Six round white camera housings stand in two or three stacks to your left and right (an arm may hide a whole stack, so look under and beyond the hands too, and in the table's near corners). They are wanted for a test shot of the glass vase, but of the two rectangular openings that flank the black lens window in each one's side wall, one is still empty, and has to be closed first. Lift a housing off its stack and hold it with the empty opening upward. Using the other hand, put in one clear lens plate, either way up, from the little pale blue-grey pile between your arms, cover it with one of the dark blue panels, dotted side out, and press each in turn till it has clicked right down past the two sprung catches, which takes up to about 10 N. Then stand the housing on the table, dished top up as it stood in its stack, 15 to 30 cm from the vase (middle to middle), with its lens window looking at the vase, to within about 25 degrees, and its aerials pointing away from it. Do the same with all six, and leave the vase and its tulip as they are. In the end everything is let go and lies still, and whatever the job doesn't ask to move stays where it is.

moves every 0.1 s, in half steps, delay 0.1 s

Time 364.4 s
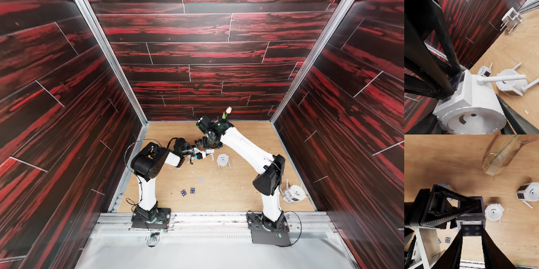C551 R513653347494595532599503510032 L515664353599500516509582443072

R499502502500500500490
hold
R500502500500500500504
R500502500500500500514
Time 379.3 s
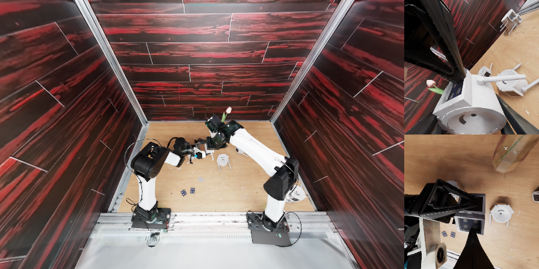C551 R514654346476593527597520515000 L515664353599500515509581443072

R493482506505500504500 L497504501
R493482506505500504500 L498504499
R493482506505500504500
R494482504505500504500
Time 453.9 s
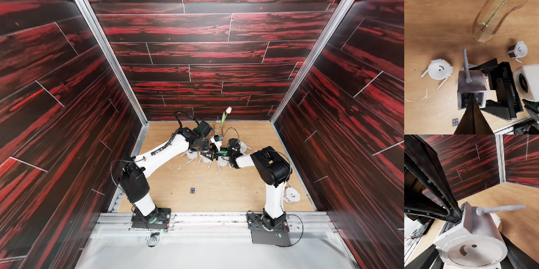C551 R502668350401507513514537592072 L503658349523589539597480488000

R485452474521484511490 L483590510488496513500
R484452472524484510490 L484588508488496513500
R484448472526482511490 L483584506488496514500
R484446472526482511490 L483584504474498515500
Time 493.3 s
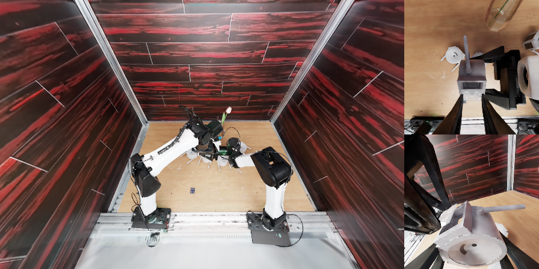C551 R499661346400501504504527596072 L501651340499595532600503495032

L499488513509500493490
L500484511509500493490
R500494500 L499486513509500493490
R500494500 L499486513509500493490
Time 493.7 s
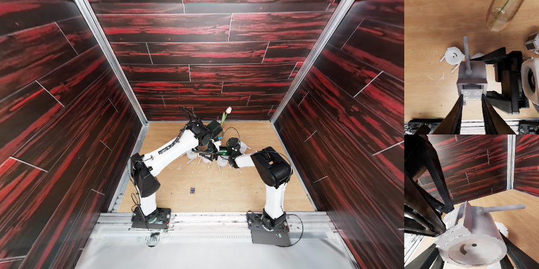C551 R499662346400501505505529596072 L501652341499595532600502495032

R501494498 L499484513509500495490
R501494498 L500484511507500494490
R501494498 L500484511507500494490
R499494497 L500484511507500494490
R499494497 L500484511507498494490
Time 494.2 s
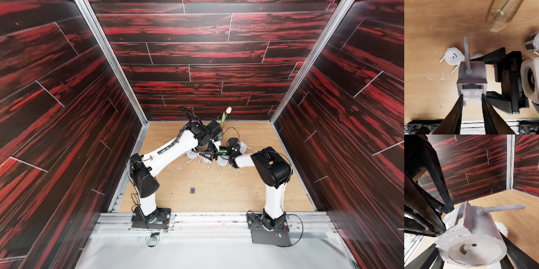C551 R499662346400501505505529596072 L501652341500594533600502495032

R499494497 L501486509506498496490
R501496498 L500488504
L499490502
L500492500
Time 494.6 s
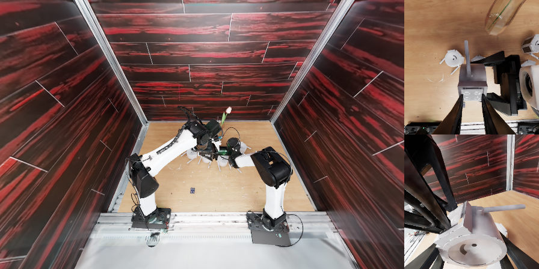C551 R499661346400501505505527596072 L500651342501594535600500496032

L500494500
L501496498
L501496498
L501496498
L501496498
L501496498
hold
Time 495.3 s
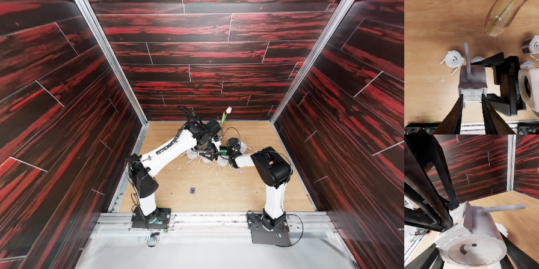C551 R499661346400500504504527596072 L500650343502593536600500496032

hold
hold
L500502496
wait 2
L502502496
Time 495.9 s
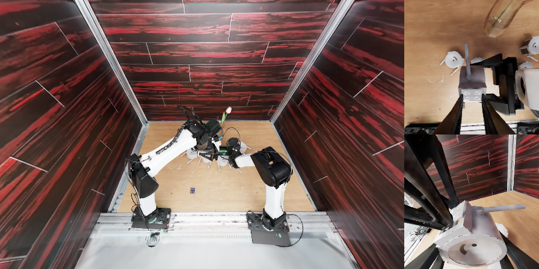C551 R499661346400501504504527596072 L501650343502593536600500496032

L500504496
L500504496
L500504496
L500506496
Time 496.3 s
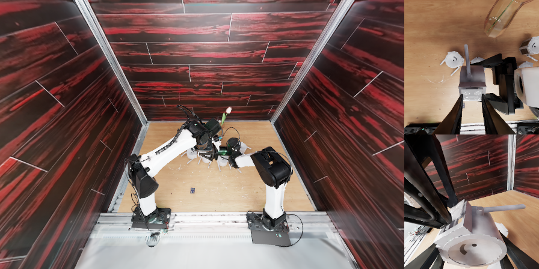C551 R499661346400501504504528596072 L500649343502593536600499496032

L499508497
L499508497
L499506497
L501504498
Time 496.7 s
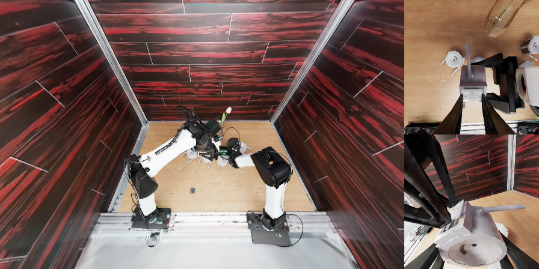C551 R499661346400501504504528596072 L500650342501593536600500496032

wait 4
L504502500
L504502500
L504502500
hold
hold
hold
L502502501500500500514
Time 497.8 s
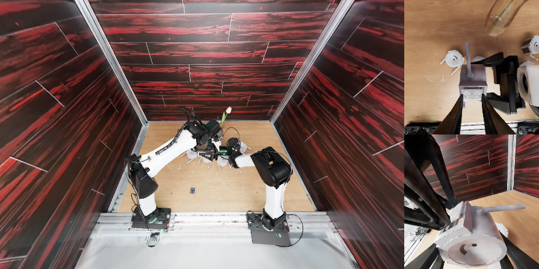C551 R499661346400501504504528596072 L500650342501593535600500496032

L502502501500500500507
hold
hold
hold
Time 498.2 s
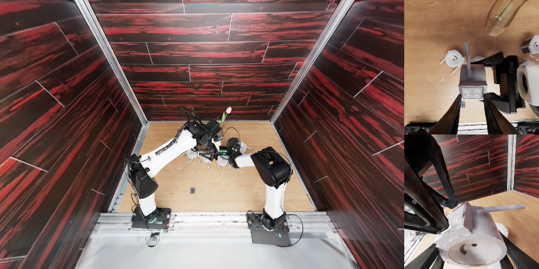C551 R499661346400501504504528596072 L500650342501593535600500496039

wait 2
L501500503
L504498502
L504498502500500500461
L504498502500500500461
L501500503500500500485
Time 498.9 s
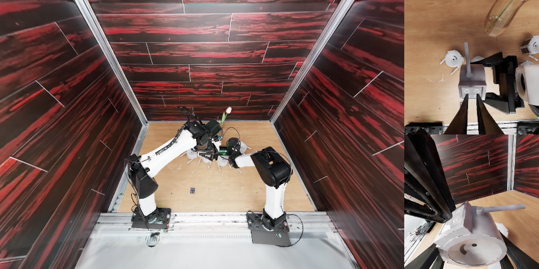C551 R499661346400501504504528596072 L501650342502593536600500496000

hold
hold
hold
hold
hold
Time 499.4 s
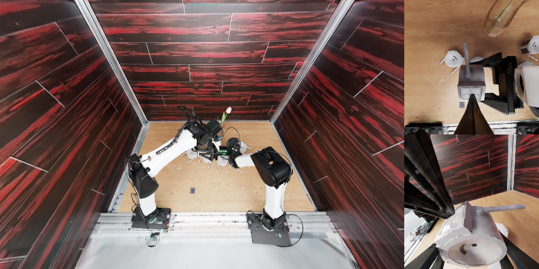C551 R499661346400501504504528596072 L501650342502593536600499496000

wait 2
L500502500
L499504502
L498508504
L500510504
L500512504
L500516504
L498522506
L497528507
L496532509
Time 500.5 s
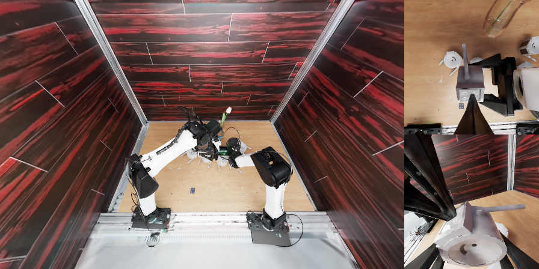C551 R499662346400501504504528596072 L501651343502593536600499496000

L497534514
R500494500 L498544516499508487500
R499490497506500502490 L499550517497514471500
R500484496509498504490 L498554516495512474500
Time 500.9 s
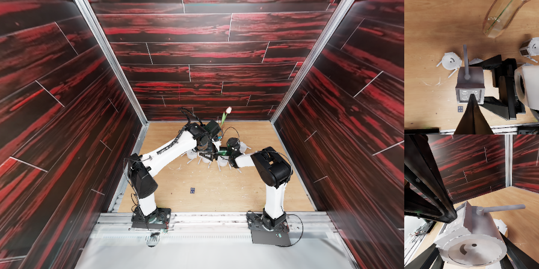C551 R500665347400504507508534594072 L502654344509592537600492494000

R496474494514496508490 L499556519495510485500
R497474492514494508490 L498564521496506498500
R496474490514492508490 L494574519494504504500
R495476487513492505490 L492566514493502506500
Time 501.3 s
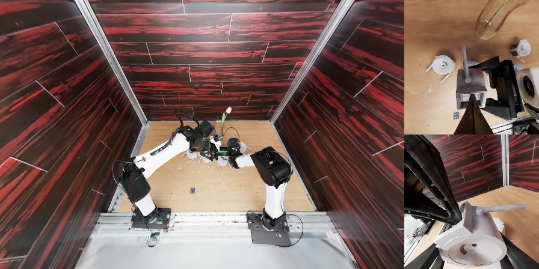C551 R501665348401504509510533594072 L502656346519591538598483491000

R491472485513492505490 L488572513493502508500
R490470483513490505490 L486576514492500510500
R488470482512490507490 L485582515492500510500
R489468480514490508490 L484580513492500510500
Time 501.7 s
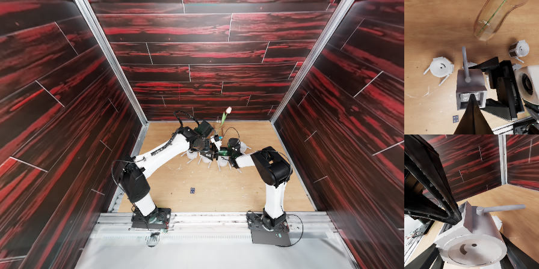C551 R501666349401505511512535593072 L503657347521590538598482489000

R488466478516488509490 L484584513491498511500
R486460477519486508490 L481584514491498511500
R486456477520486508490 L481586516491498511500
R486456477520486508490 L479590515488498513500
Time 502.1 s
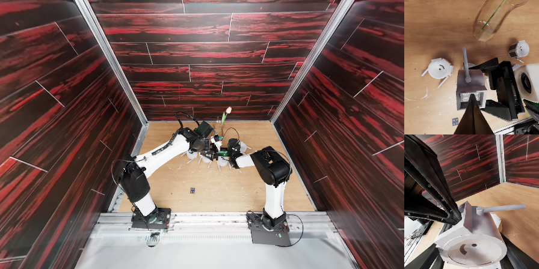C551 R502668350401507513514537592072 L503659348522590539598481488000

R485452474522484509490 L479588513488498513500
R484450472523482512490 L478586511488496514500
R484450472523482512490 L478586511489496515500
R482448469523482512490 L477584508474498517500
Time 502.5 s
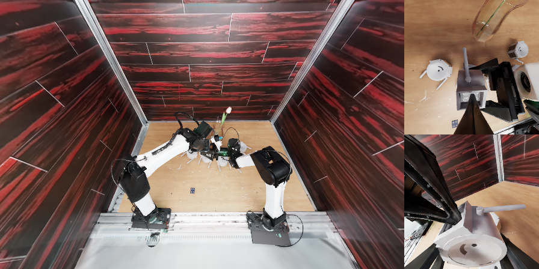C551 R502669350401507514515538591072 L503659349523589539597480488000

R482448469526482511490 L476584505460500518500
R482448469526482511490 L477584504447504519500
R479448466526480511490 L476584496442506520500
R479446461526478511490 L473584493453504520500
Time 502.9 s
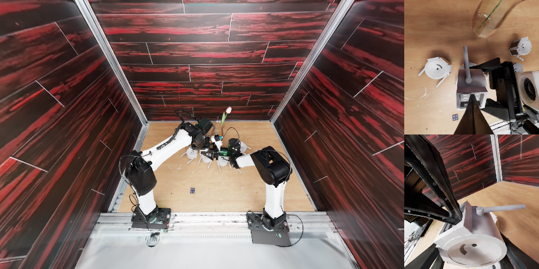C551 R502669351402508516517538591072 L504660350522595524597480489000

R479446461526476511490 L473582493468502519500
R479446461528476511490 L473580493478502517500
R478444463528476511490 L474580494482500517500
R481444466528478511490 L476578496484500517500
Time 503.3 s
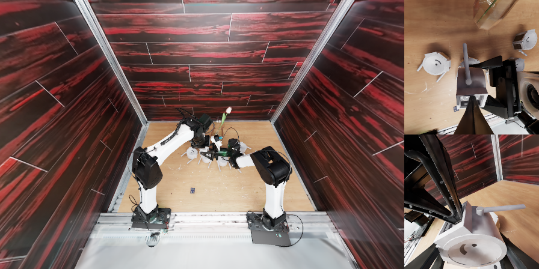C551 R502669350401508514516539590072 L503660349522596516597480490000

R484444470528480511490 L478578500485500515500
R485444472528482511490 L480580502487500516500
R487446473528482511490 L481580505487500516500
R486444475528482511490 L481580505487500516500
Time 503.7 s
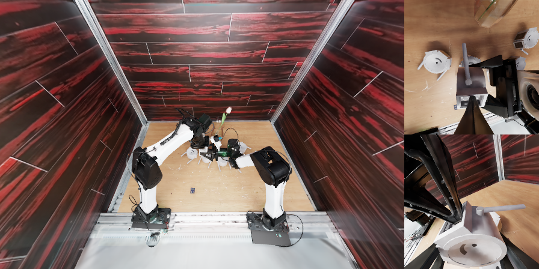C551 R501669350401508514516539591072 L503660349521596515597480490000

R486444475528482511490 L481554494487500516500
R486444475528482511490 L481528484487500516500
R488446478528484511490 L481504477489500515500
R493450484524488510490 L485484474492500514500
R497462492517492507490 L488484482504496517500
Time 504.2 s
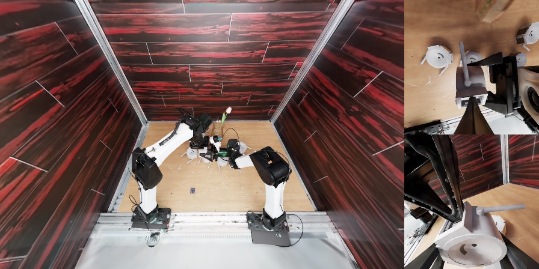C551 R500665346400503506507531595072 L501656345519598511598482490000

R499476502507498503490 L492486488516492519500
R501494507 L491492496526490521500
R502508512493508497490 L492492499530488523500
R502518516487510495490 L493492501530486521500
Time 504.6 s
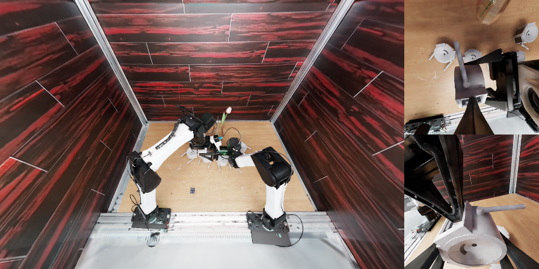C551 R499658344400498500500521598072 L501649341512597521599490490000

R505528519483512495490 L495488502533484520500
R504534521481512494490 L491478490522498515500
R505538519481512492490 L490464477511510509500
R505542519480512492490 L481476458503526508500
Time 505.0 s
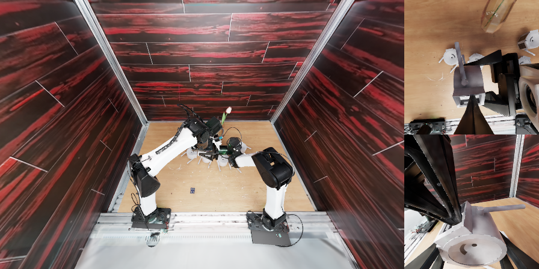C551 R498656344400497500499518598072 L502648340503595532600500491000

R508544518478510491490 L473486444499538508500
R510548519478510491490 L467504433496548509500
R510546517478510491490 L468524426494554510500
R511542515481508492490 L476538432492556510540
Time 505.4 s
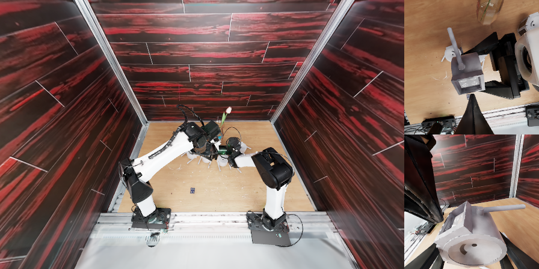C551 R498656345400497502502521598072 L497649331503596529596505473000

R508538507485504494490 L485542442493556506540
R504534500489500495490 L491540449495558502533
R502528494491498496490 L493540449495558502510
R500518494494498498490 L493540449495558502505
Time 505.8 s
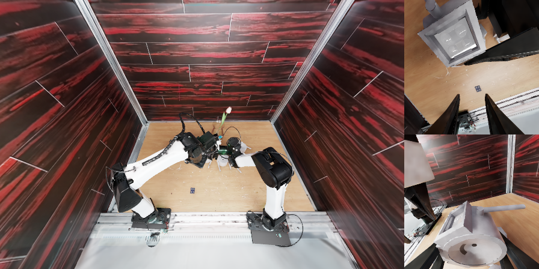C551 R499660346400500505505527596072 L493658322503598522585509449048

R500506496 L494542450493558501500
L492546451493558501500
L492548451493558501500
R499496497 L492548451494558500500
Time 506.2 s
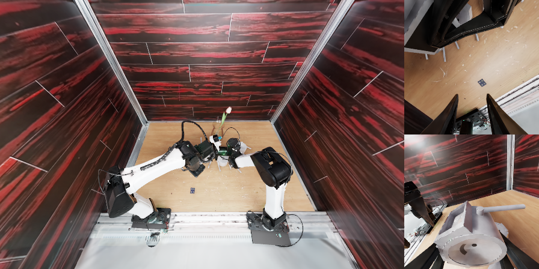C551 R499662346400501505505528596072 L491666314503599515568509428048

R499496497 L494550452494560500500
R501496498 L495550455494558500500
L494552457493558501500
L494554457491558501500
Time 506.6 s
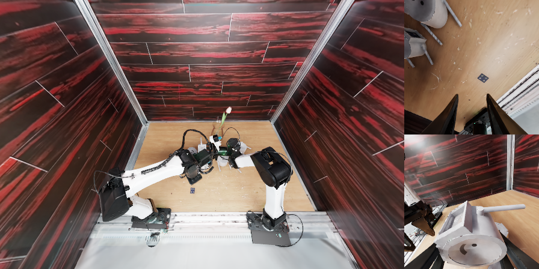C551 R499661346400501505505528596072 L488676308502599510546508412048

L494554457491558501500
L495556459491558501500
L496556462492556499500
L500540474494542498500
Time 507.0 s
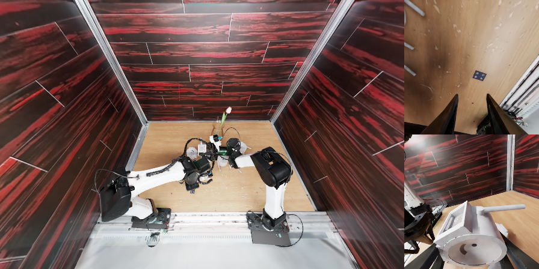C551 R499661346400500505505527596072 L486685302500600505521505402048

L500540478494538500500
L503538482494534500500
L498544480491534501500
L496542479490530503500
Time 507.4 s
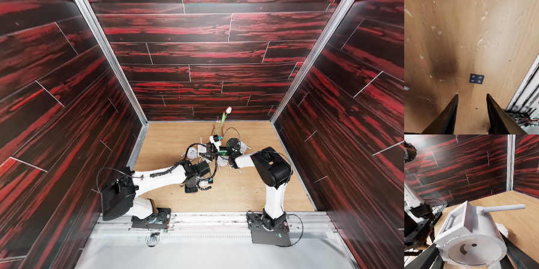C551 R499661346400500505505527596072 L486690300499600503505503400048

L498528484494522500500
L499524487494514498500
L499522487494510498500
L497526486494508500500
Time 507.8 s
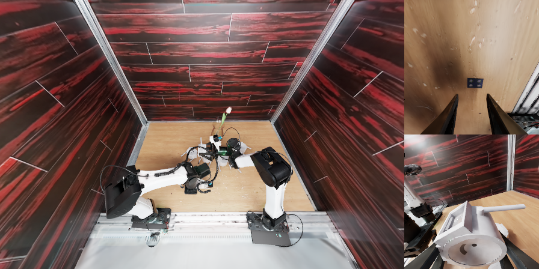C551 R499661346400500505505527596072 L486693299499600503498503400048

L495528487494506500500
L495528487494506500500
L495524487494506500500
L497516486494504498500
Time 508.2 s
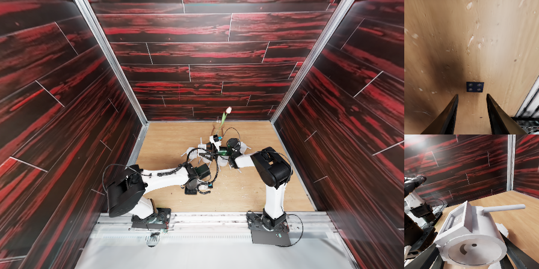C551 R499661346400500505505527596072 L486696299499600502496502400048

L495512485494504498500
L493510486494504500500
L493508486494504500500
L495508487494502500500
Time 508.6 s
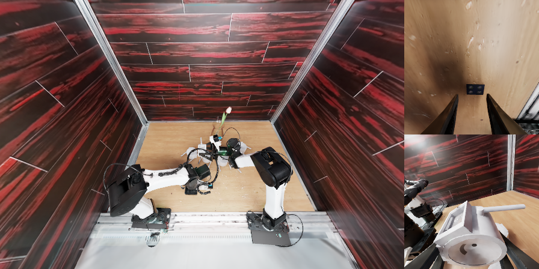C551 R499661346400500505505527596072 L486697299499600502495502400048

L495508487494502500500
L495506487
L495504491
L500500496
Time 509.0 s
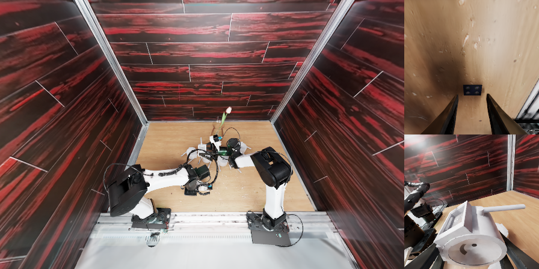C551 R499661346400500505505527596072 L485698298499600500495500400048

hold
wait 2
L500502504
L500506506503502499500
L500512506
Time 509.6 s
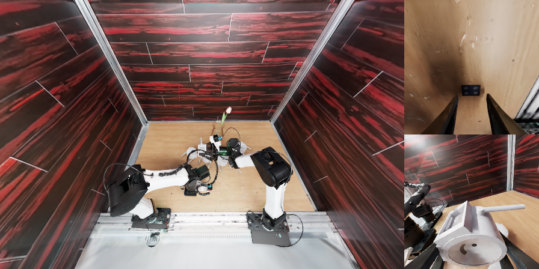C551 R499661346400500505505527596072 L486698298499600499494499400048

L498518504
L498516504
L498516504
L498514504
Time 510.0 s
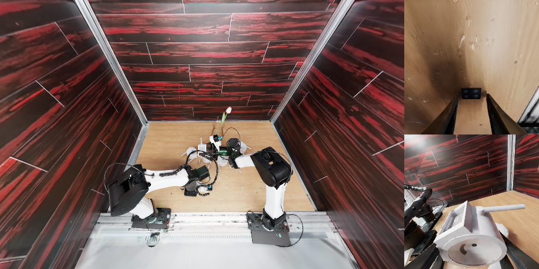C551 R499661346400500505505527596072 L486700298500600500493500400048

L497512503
L497510503
L497508503
L495506502
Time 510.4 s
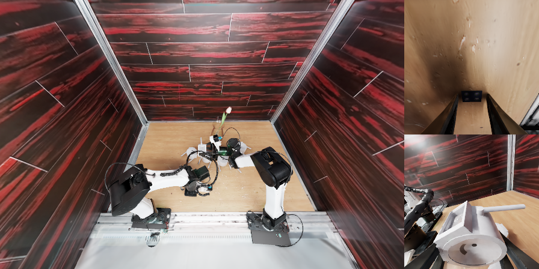C551 R499661346400500505505527596072 L486701298501600500493500400048

L495506502
L495506502
L495506502
L495504502
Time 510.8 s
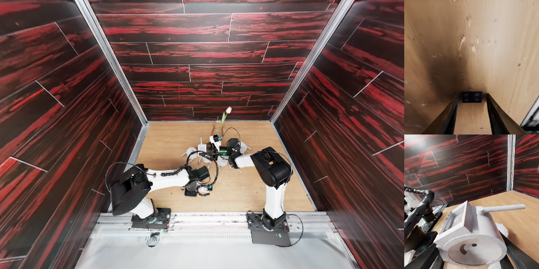C551 R499661346400500505505527596072 L486701298500600500493500400048

L496504500
L496504500499500502476
L495504502499498502476
L497504503501498503487
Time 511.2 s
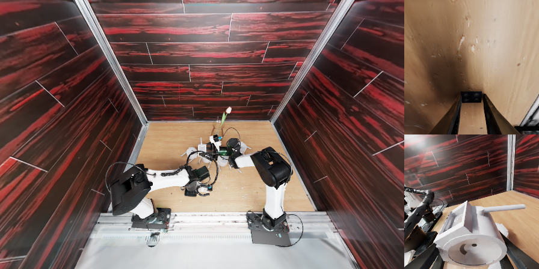C551 R499661346400500505505527596072 L486701298500600500493500400032

L497504503501498503493
L497504503501498503493
L497504503501498503493
L497502501
L497502501
L497502501
hold
L497504501
L497502501
L497502501
L497504501
L497474501500492500490
L497446501503484499490
L500420506504468495490
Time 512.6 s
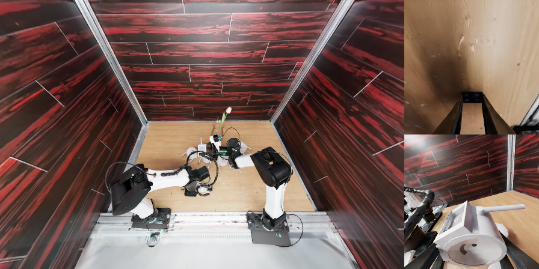C551 R499661346400500505505527596072 L485701297498600499494499400032

L508398512509456489490
L512392518512446486490
L507396516511442489490
L503400519508440490490
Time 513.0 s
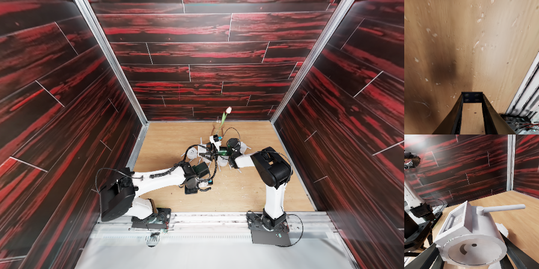C551 R499661346400500505505527596072 L487687300505600504515503401032

L504402523508440490490
L506402528509440489490
L506402533511440489490
L506404537512438487490
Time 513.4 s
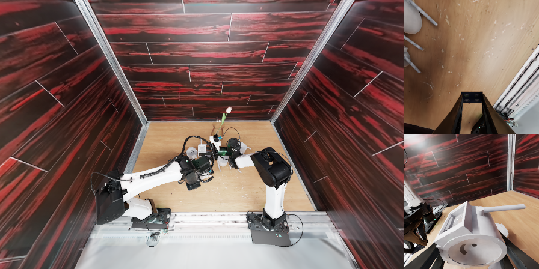C551 R499661346400500505505527596072 L490675304507599509541505409032

L507406540512438487490
L508412544511438489490
L510418549511440489490
L511426552510440491490
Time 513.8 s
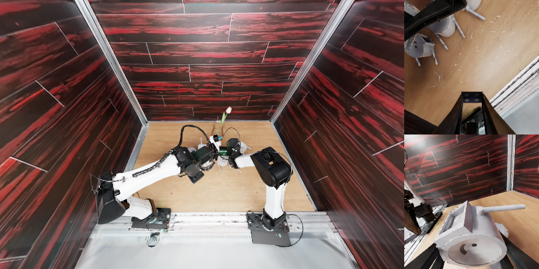C551 R499661346400500505505527596072 L493662311510598517565506424032

L510428554510440491490
L511430558510440491490
L512430561511440489490
L511436563511440489490
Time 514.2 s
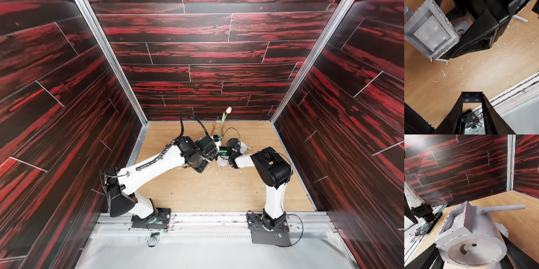C551 R499661346400500505505527596072 L497652321509597523583505445032

L510440565511440489490
L511448569511440489490
L509456568512442492490
L501468550509454493490
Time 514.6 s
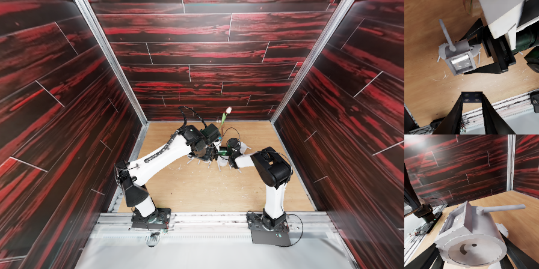C551 R499661346400500505505527596072 L501646332507595530595502470032

L496484542509460495490
L492494536509464495490
L495496539511466494490
L499494539511470494490
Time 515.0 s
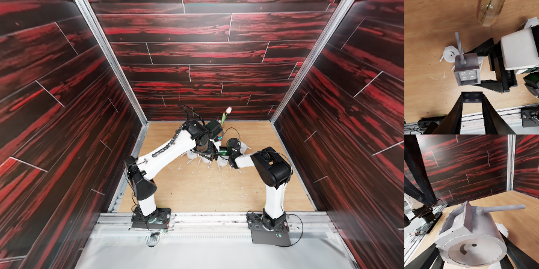C551 R499661346400500505505527596072 L501647337503595531599502486032

L501488530511478494490
L503488525511486494490
L502488522509490495490
L500492522509492495490
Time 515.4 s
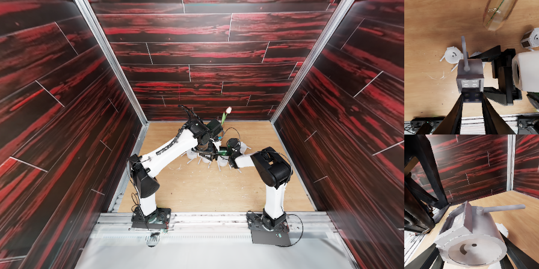C551 R499661346400500505505527596072 L501649339502595532600501493032

L498498521508494497490
L499502519508496497490
L498504516507496499490
L498498514507496499490
